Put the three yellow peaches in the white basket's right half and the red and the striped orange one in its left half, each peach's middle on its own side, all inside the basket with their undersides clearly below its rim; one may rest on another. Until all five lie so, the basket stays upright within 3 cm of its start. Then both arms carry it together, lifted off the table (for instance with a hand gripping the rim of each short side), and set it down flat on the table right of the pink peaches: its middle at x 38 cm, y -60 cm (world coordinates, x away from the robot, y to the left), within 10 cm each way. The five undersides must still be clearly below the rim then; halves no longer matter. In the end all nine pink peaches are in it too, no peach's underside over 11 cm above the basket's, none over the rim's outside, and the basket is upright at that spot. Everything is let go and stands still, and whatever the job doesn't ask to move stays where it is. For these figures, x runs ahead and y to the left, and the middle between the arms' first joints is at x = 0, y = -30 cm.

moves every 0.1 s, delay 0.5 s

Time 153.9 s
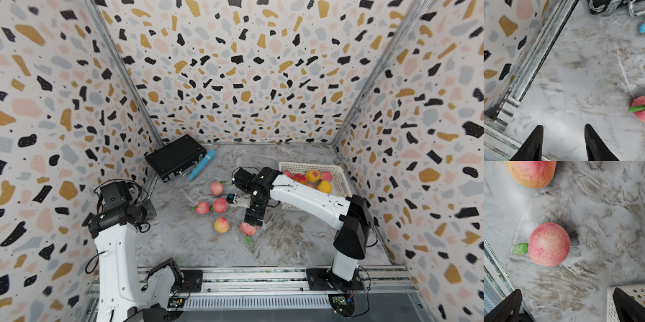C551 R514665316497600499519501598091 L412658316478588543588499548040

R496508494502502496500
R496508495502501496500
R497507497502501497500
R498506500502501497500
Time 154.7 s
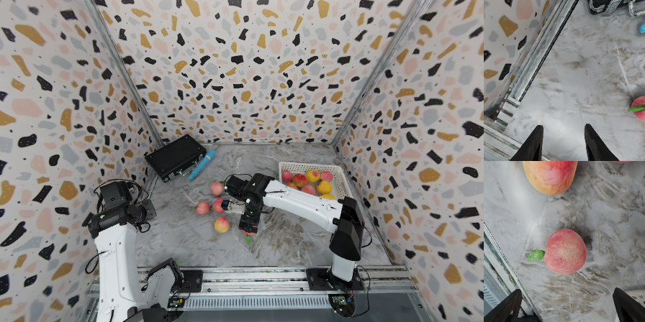C551 R510667311499600498519503598091 L412658316478588543588499548040

R500505501502501497500
R500505501502501497500
R500505501502501497500
R500505501502501497500
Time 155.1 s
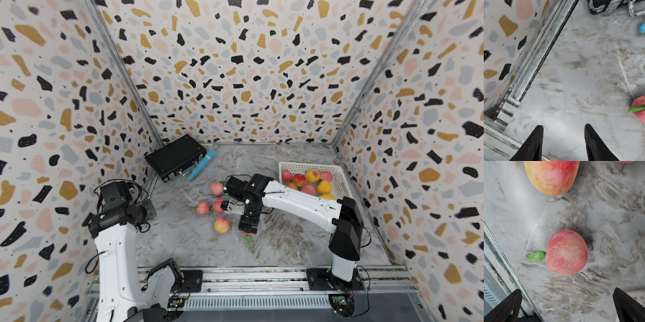C551 R510667311500600497519503598091 L412658316478588543588499548040

R500504501502501498500
hold
hold
hold
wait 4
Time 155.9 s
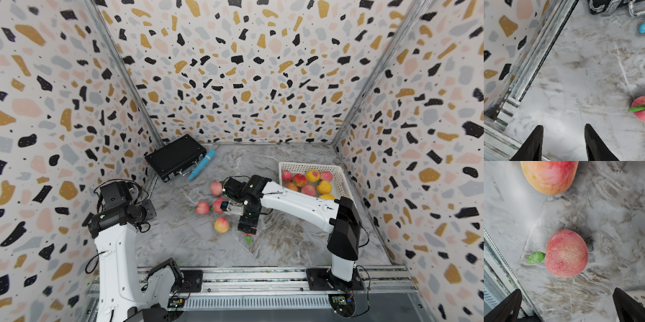C551 R510668311501600498520502598091 L412658316478588543588499548040

hold
R501508499
R501516498
R502528498
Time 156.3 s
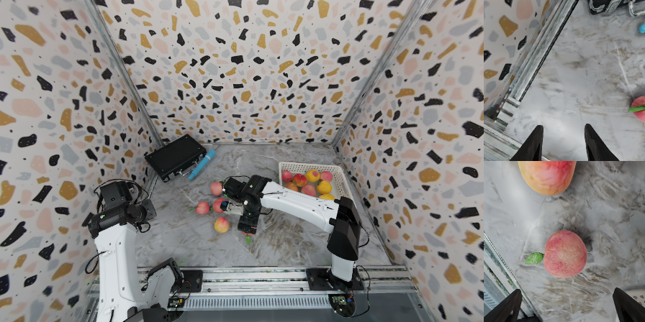C551 R510668311501600499520501598091 L412658316478588543588499548040

R502535498
R500537500
R498537501
R495533502
R495530502
R496523502
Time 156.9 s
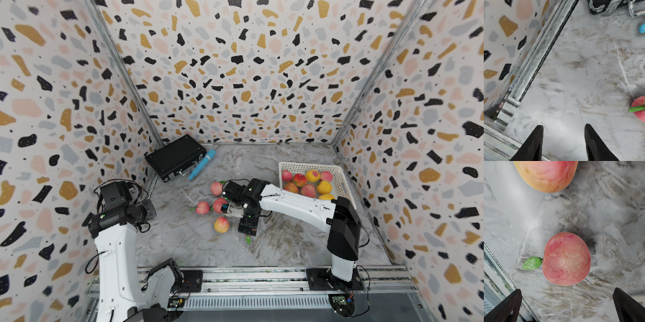C551 R511674311503600498520501598091 L412658316478588543588499548040

R498518501
R499511501500500500460
R500508500500500500460
R501506499499500499475
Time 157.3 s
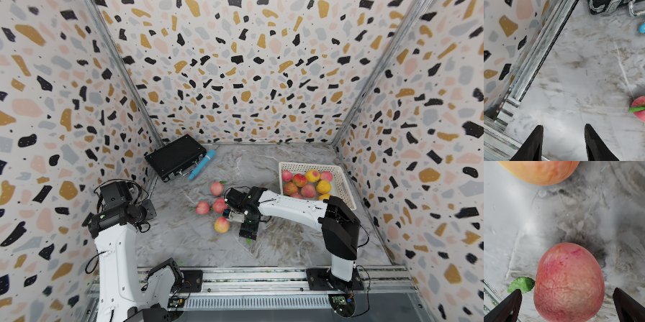C551 R511684310503600499520501598091 L412658316478588543588499548040

R502505499499500499484
R503506498499500499484
R502506499499500499484
R504488499
